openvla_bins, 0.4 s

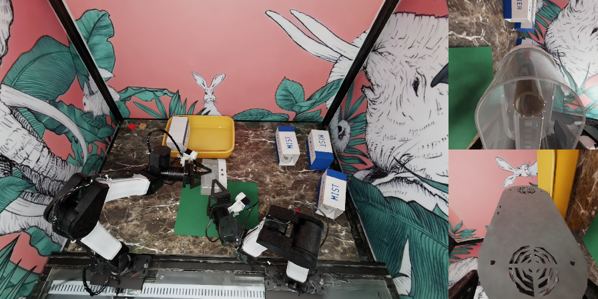R -40 147 784, -30 -77 57, -18 63 76, 94. L -68 100 820, 97 9 21, 22 -63 -75, 61. Camera 878, 0 -60 -80

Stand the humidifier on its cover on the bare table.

140 157 115 125 126 113 254 115 128 130 123 127 135 55
